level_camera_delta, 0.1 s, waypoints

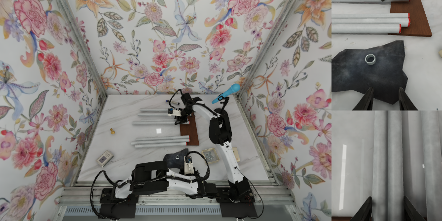R 76 859 606, -52 85 -1, 1 1 100, 43. L 115 848 273, -7 59 81, 100 1 8, 37. Camera 887, 0 77 63, 100 0 0

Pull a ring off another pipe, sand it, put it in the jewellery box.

R500498501500500500526 L499501499499501500501
